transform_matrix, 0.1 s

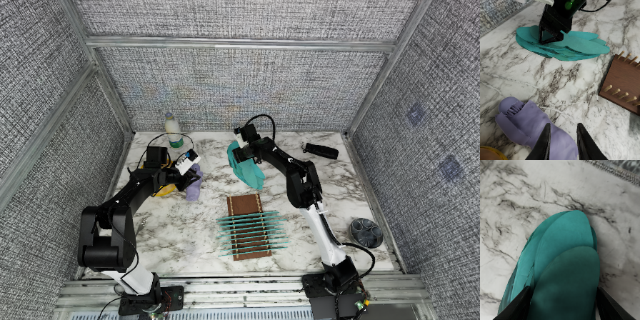R 582 -39 28, 52 26 -81, 43 -90 -1, 68. L 397 162 136, 41 -66 -63, -84 -54 1, 25. Camera -123 50 896, 61 -7 -79, -8 -100 3
right matrix: 0.735 0.433 0.522 0.582 0.349 -0.901 0.255 -0.039 0.581 -0.005 -0.814 0.028; gripper: 0.068
left matrix: 0.346 -0.843 0.411 0.397 -0.524 -0.537 -0.661 0.162 0.778 0.013 -0.628 0.136; gripper: 0.025

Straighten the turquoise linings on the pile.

right matrix: 0.707 0.433 0.559 0.585 0.336 -0.901 0.273 -0.038 0.622 -0.005 -0.783 0.059; gripper: 0.065
left matrix: 0.345 -0.844 0.410 0.397 -0.523 -0.536 -0.662 0.162 0.779 0.014 -0.627 0.136; gripper: 0.026
